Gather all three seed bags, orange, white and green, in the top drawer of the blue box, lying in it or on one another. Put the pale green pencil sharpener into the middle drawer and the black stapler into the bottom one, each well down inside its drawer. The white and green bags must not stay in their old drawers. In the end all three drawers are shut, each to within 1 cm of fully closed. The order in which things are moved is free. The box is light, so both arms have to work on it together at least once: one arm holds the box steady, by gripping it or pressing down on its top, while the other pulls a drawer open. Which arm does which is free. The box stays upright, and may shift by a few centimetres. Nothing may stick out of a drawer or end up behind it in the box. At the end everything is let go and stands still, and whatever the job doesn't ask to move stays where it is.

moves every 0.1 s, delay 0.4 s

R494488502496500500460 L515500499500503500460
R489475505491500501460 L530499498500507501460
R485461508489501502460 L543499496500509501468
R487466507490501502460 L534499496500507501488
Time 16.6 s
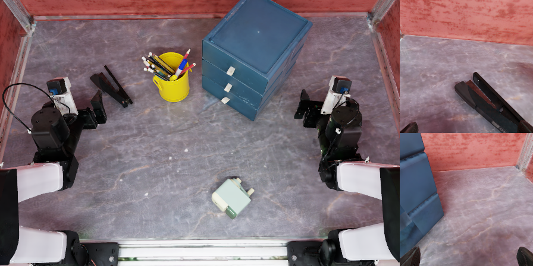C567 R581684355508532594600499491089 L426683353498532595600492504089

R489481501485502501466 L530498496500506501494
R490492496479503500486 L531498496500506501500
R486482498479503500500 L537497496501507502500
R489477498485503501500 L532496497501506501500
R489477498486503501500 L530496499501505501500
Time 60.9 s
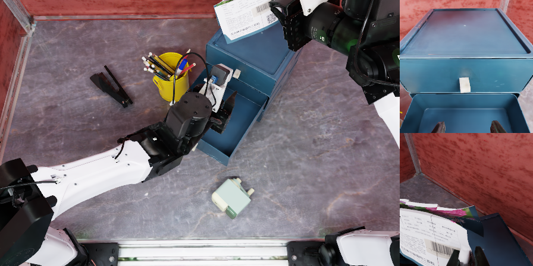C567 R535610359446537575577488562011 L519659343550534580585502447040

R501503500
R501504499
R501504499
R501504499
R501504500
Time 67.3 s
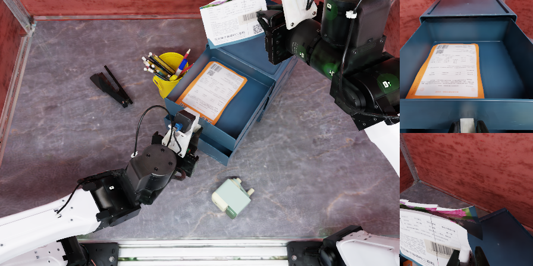C567 R527611349455537581587498549011 L502661319548535580585503448014

R504526492482523510500 L497496494501500497527
R504525497482519509500 L489496484501500498532
R503524498483516508500 L479498476500499499517
R502524497484513507500 L473499469500498500509
R500526495482512508500 L478502481499496501500
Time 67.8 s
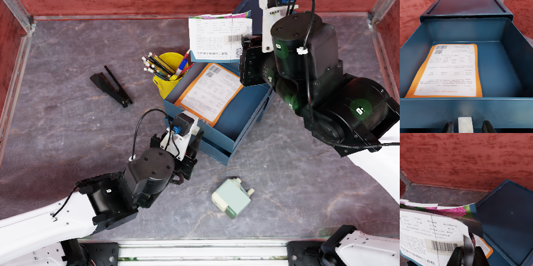C567 R524618342471548583596516524011 L503660317550534579584502446039

R499528495481512509500 L484509495498494504500
R498530494479513510500 L490515503497494505500
R497533493478513511500 L492515504498495505500
R498535493477512511500 L493512504498496504500
R499536493476512511500 L494511504498496504500
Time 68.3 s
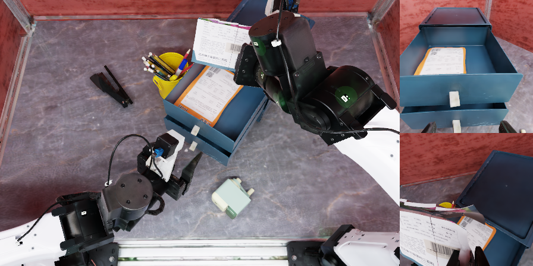C567 R525625341479561576596529502011 L498655306555529578582499443055

R499539493475511510500 L495509503499497503500
R497542493474510509500 L497505503
R493542486476508506500 L498502502
R489538480478507504500
R484533472481505499500
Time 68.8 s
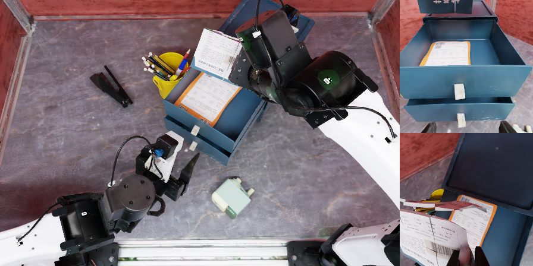C567 R524636340481577561589540479011 L497658307551533579584502445055

R481532466483505495500
R480535464485504490500
R484535467487505487500
R492535475489507485500
R497537480489508483500
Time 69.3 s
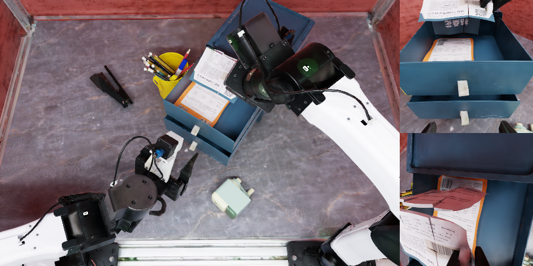C567 R521648334482588543585537462011 L496659307550533580584502446055

R502527487492507486500
R505516491495504489500
R506507493497502493514
R506503495498501494510
R505503495499500494505
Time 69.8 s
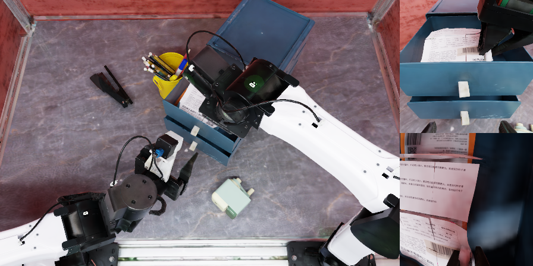C567 R514661325495595532586520454011 L496659307550534580584502446055

R504503495499500494500
R503504496499499495500
R503504498499500496500
R503503500
R501502500
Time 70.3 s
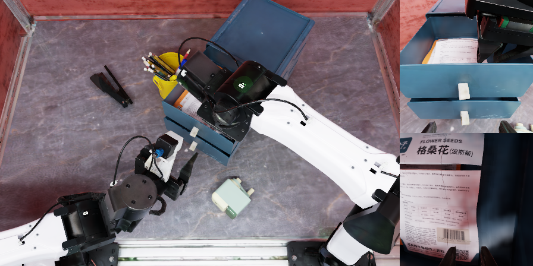C567 R515661323498595531586517452021 L496659307550533580584502446055

hold
R498486502504502504509
R497473504509504507509
R495463507512505509506
R496459508513505509500
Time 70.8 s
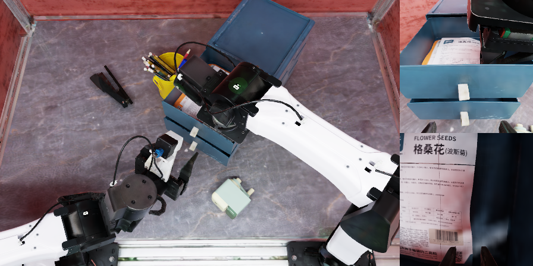C567 R516662323502595530586513451021 L496659307550533580584502446055

R498460507513504509500
R500466508511504507500
R500473507509503506500
R499476508508502505500
R499480507507501504500
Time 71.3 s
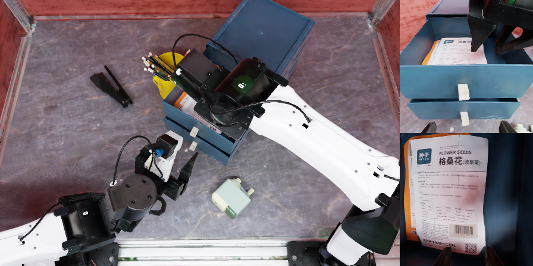C567 R513653326497592540583524450030 L496659307550533580584502446055

R499482507506501504500
R499484507506501504500
R499485506505501504500
R498486507505501503500
R498486507505501504500
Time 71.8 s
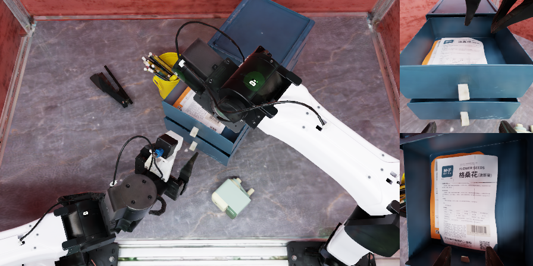C567 R513647328495588547580532450030 L496659307550533580584502446055

R499490506504501503500
R499496504
R499496503
R499496503
R499496503
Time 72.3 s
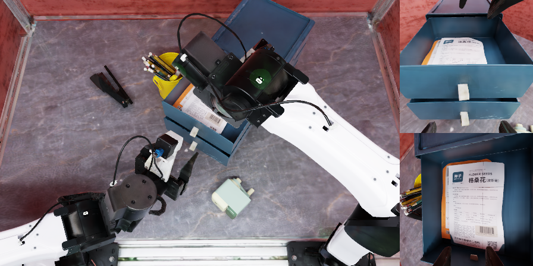C567 R512643330493586551579536451030 L496659307550533580584502446055

R499497503
R499497503
R500498502
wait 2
R502499499
R502500498
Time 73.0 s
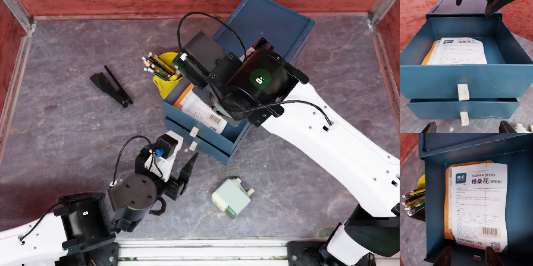C567 R512642330492585552579537451030 L496659307550533580584502446055

R502500498
R501500498
R501499499
hold
hold
R510500511500496496495 L506501509
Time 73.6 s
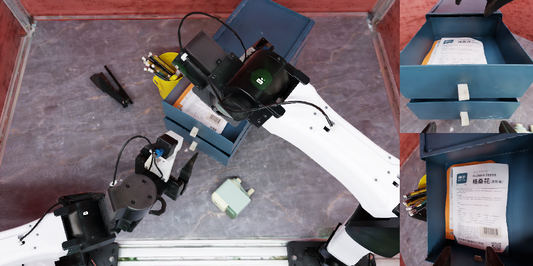C567 R512642330492585552579538451030 L496659307550533580584502446055

R519501523500493492495 L512502519
R527501533501490490494 L518502526
R527501536501487489494 L522493526
R522501536500484489494 L525482524503502495500
R519502536500482489494 L525477523504503494500
R517503538500482489494 L526479525504502494500
R517505539500481488494 L526482528503502495500
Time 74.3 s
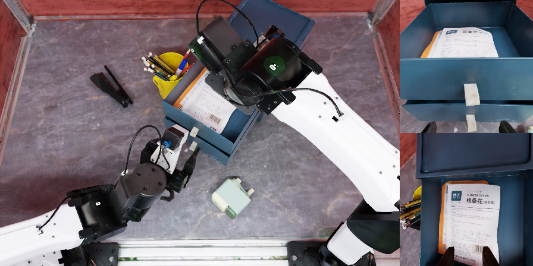C567 R521642339497585553583531454022 L498666314546539580585504448055

R516506540500481488495 L527483530503502496500
R516505540500481489495 L529483533504502496500
R517504541500482489495 L530483536504502496500
R517503541500482489500 L531483538504502496500
R518504542500482489500 L532483538504502497500
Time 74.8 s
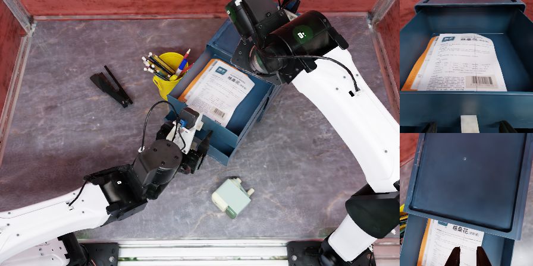C567 R533642352502584554593518469012 L506665325547538579585502448055

R518505541500482489500 L531483537504502497500
R519506541500482489500 L531484537504502497500
R509506530500486493500 L531484538504502497500
R500505519500489497500 L531485538504502497500
R493505510500492500500 L526485532503502498500
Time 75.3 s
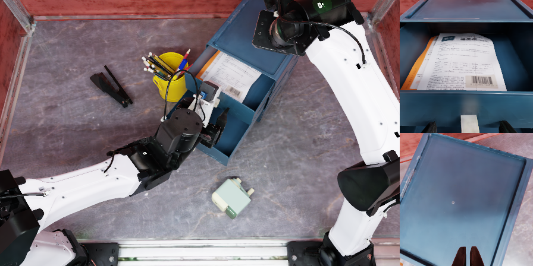C567 R544642367506583555599503484003 L515665340547538579585502448055

R491504508500494501500 L521487525503502498500
R490504508500496502500 L517490519
R491504507500497502500 L512492512
R493504507500498502500 L508494507
R495504506 L505494503
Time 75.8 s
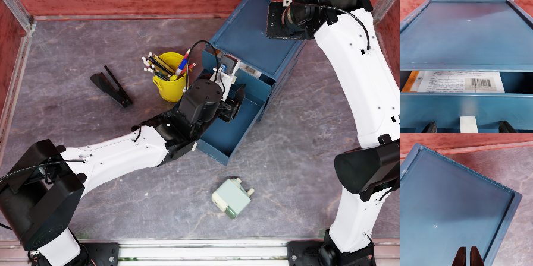C567 R549642372507583556600496494003 L525664353549536580585501448055

R497502503 L505494503
R498499502 L496494491
L488494478501501501500
L480494466
R501501499 L483489471
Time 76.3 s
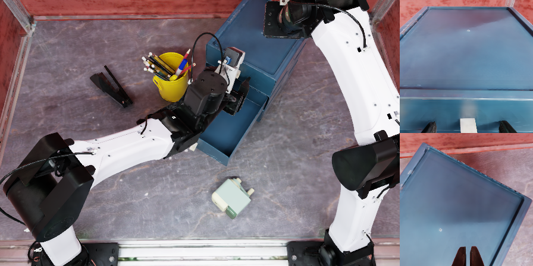C567 R547644374504583555600497496003 L526663356549535580585500448055

R501502499 L485481470500502500534
R501502499 L483483468497503503534
R501503499 L476490461493504507518
R501502499 L481495468493504506500
R501502499 L484502465492504507500
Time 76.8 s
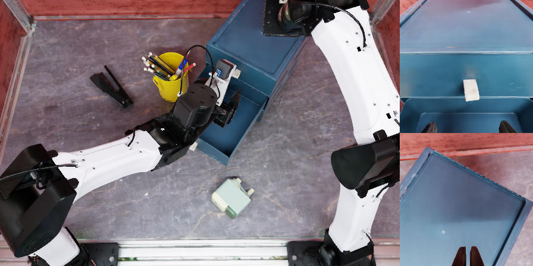C567 R547643374504583556600498497003 L521664348550537579584501446071

R501502499 L485509459490505509500
R501502499 L484512452488506511500
R501502499 L487509449489505509500
R501502499 L490509449490504508500
R501502499 L492515448490503508500
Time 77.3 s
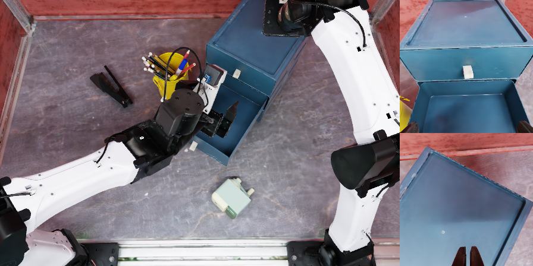C567 R547643374504583556600498497003 L514659336550545574582503443087

R501502499 L492517450491501509500
R501502499 L492516452492500508500
R501502499 L492514454493499508500
R501502499 L490511469495498506500
L488513471495497506500
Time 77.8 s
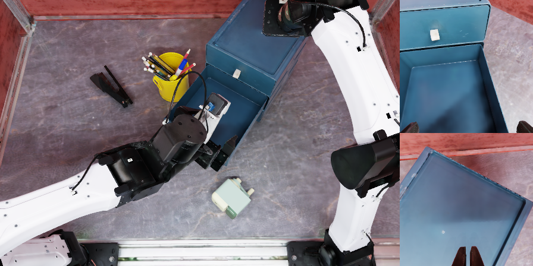C567 R547643374504583556600498497003 L515661316553557563575502434087

L489516469494498507500
L489519463494499508500
L490524460493500508500
L488529464492500509500
L486533467492500510500
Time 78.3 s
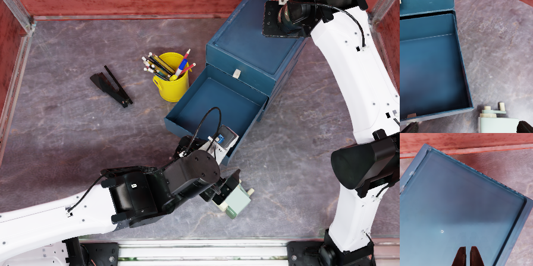C567 R547644374504583555600497497003 L516665301551565556573502432087

L487525479494499508500
L491528482495499508500
L493530485495499507500
L495532484495500507500
L495527485496501506500
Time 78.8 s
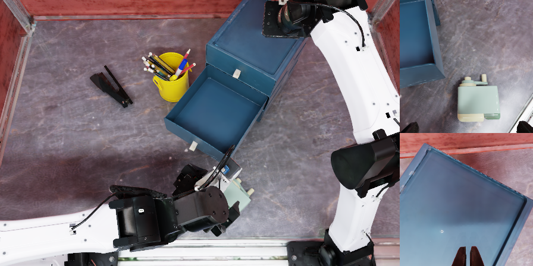C567 R547644374504583555600497497003 L516674286548574547569501427087

L500519492497500503500
L502515498
L503514501
L502514501
L502512501
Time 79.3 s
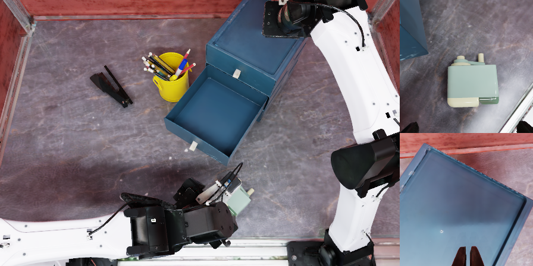C567 R547644374504583555600497496003 L515683282543580543568502427087

L501512502
L501512503
L499512503
L498509502
L497506501
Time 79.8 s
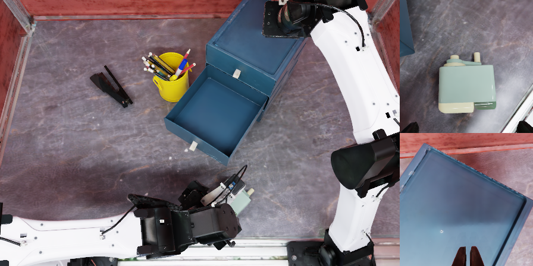C567 R547644374504583555600497496003 L517686282544580542568501427087

L496505501
L496505500
L495505500
L496505500
L496504500
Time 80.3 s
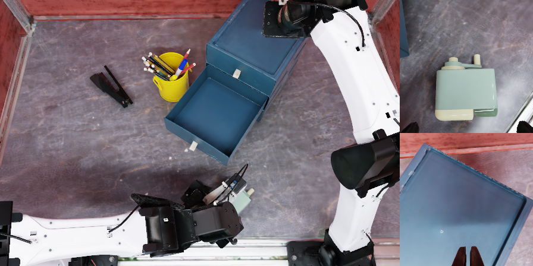C567 R547644374504583555600497496003 L518688283544579542568500427087

L497502500
L498501501
hold
hold
L501503501500499501500
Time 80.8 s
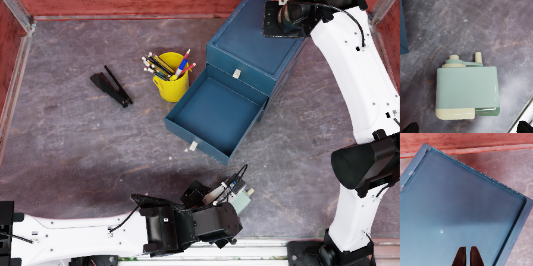C567 R547644374504583555600497496003 L517689283543580541569501427087

L502505502500498502500
L503505502
L505503503
L507500504501497498500
L509499505501497497500
L510499506501497497500
L511499506501497496500
L512498507501497496500
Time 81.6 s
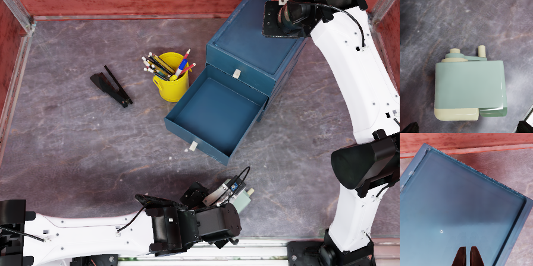C567 R547644374504583555600497496003 L517693283539582541568504427087

L512498507501498495500
L512498508501498495500
L513498508501498495500
L511499506500498496500
L511500506500499497500
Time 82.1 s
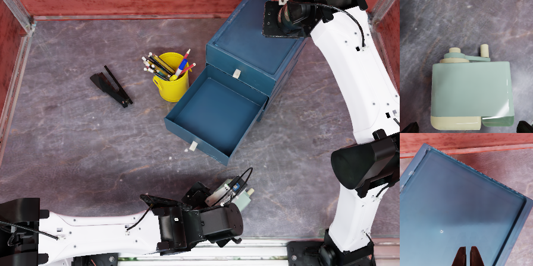C567 R547644374504583555600497496003 L518697284538583542569505428087

L511499506500499497500
L512500506501500496500
L513500506501500496500
L513500506501500496500
L512499505500500496500
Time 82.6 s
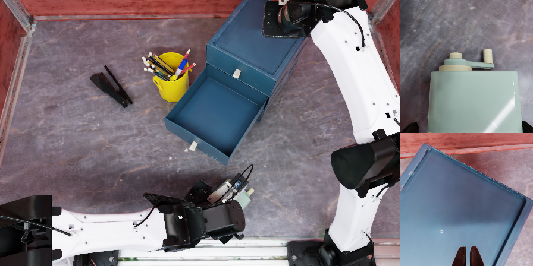C567 R547644374504583555600497496003 L519699286538582543570504429087

L512499505500500497500
L513499505500500497500
L513501505500500497500
L514500505500500496500
L515498506500500495500
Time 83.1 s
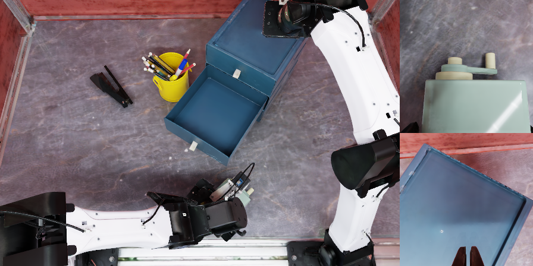C567 R547644374504583555600497496003 L520701287538582543571504429087

L515497505500500495500
L514495504500501496500
L512493502500501496500
L512492502500501496500
L512492501500500496500
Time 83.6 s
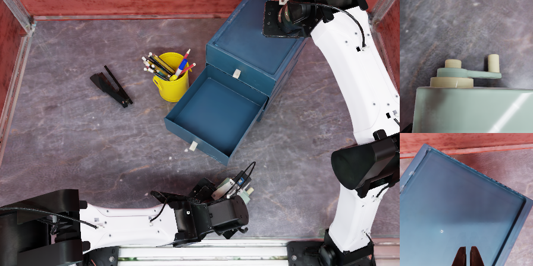C567 R547644374504583555600497496003 L521705289537582543571505430087

L512492502500500496500
L510493501500500496500
L506496500
L502499499
hold
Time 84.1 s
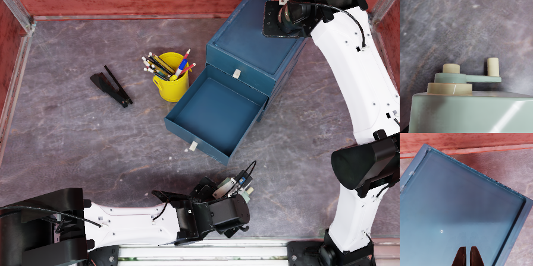C567 R547644374504583555600497496003 L523704290538581544571505429087

hold
hold
L500500500499500500484
L500500500499500500484
L500500500500500500490
L500500500500500500494
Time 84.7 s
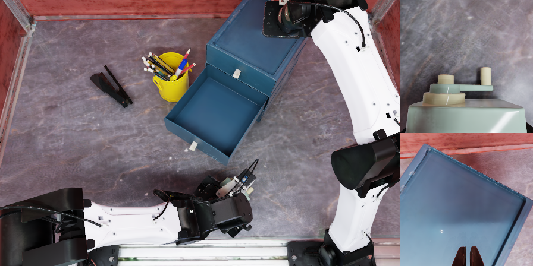C567 R547644374504583555600497496003 L525703290540581544571503429087

L500500500500500500494
L500500500500500500494
L500500500500500500461
hold
hold
hold
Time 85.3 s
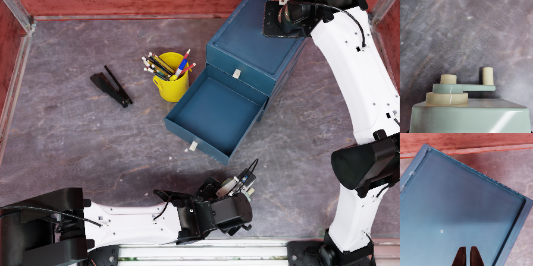C567 R547644374504583555600497496003 L525703290540581543571503429078

hold
L500490500
L500479500
L505464501
L510449503501498499490
L519432506501496497490
L522425507501494497490
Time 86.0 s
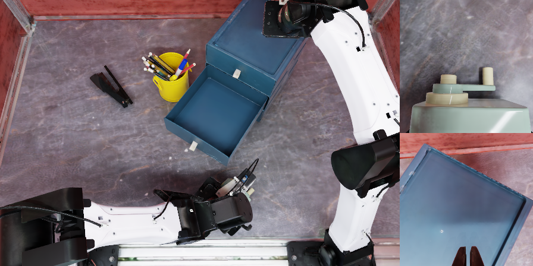C567 R547644374504583555600497496003 L524703289539582542570503429078

L518426509501493499490
L512432510501492501490
L502444520501488505490
L494456529500485507490
L481473538500486508490
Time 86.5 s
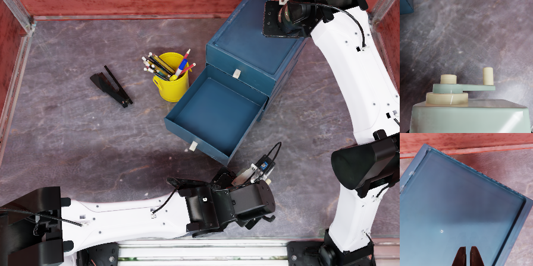C567 R547644374504583555600497496003 L535679292542580543573499431078

L472484544501487507490
L470492539501491507490
L473496537502495505490
L477496536502499503490
L477498537
